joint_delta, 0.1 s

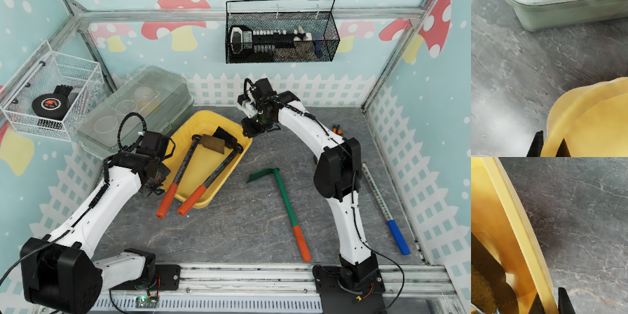R joints 29 133 127 -57 -14 -2, 469 -1 135, 27 41 -87, 58 -79 -19, 9. L joints -13 69 55 -56 -20 -60, 262 303 141, 37 26 -89, 76 -63 13, 9. Camera -123 35 829, 57 0 -82, 1 -100 0

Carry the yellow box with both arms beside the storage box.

R514478398608476454491 L533462392625475508491
